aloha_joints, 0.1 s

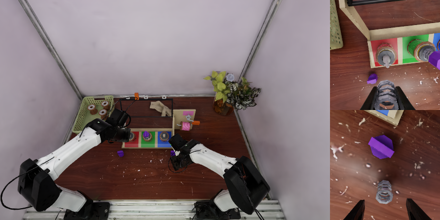R joints 39 83 47 -42 2 15, 214 -144 52, 16 7 -98, 39 -92 -1, 59. L joints -31 86 72 -53 -10 -22, 314 150 172, 43 -6 -90, -12 -99 1, 26. Camera -112 -68 900, 63 0 -77, -1 -100 -1
[-0.534, 1.498, 1.259, -0.922, -0.178, -0.391, 0.28, 0.685, 1.455, 0.816, -0.739, 0.031, 0.266, 0.64]

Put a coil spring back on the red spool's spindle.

[-0.571, 1.523, 1.285, -0.891, -0.270, -0.506, 0.00, 0.685, 1.455, 0.816, -0.739, 0.031, 0.266, 0.65]
